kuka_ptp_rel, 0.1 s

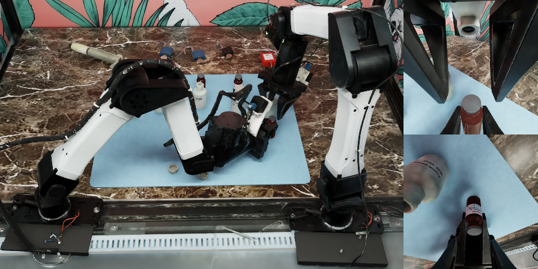R joints 17 99 73 -70 -12 62, 257 -181 90, -18 16 -97, -70 -71 1, 40. L joints -69 134 57 68 -25 -3, 250 -177 44, 70 -70 -16, -71 -71 -1, 25. Camera -576 -33 862, 69 2 -72, 3 -100 0

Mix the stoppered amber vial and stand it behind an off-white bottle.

R: PTP_REL {A1 -0.02, A2 0.17, A3 -0.23, A4 0.33, A5 0.00, A6 -0.02}
R: GRIP(39.8)
L: GRIP(0.0)
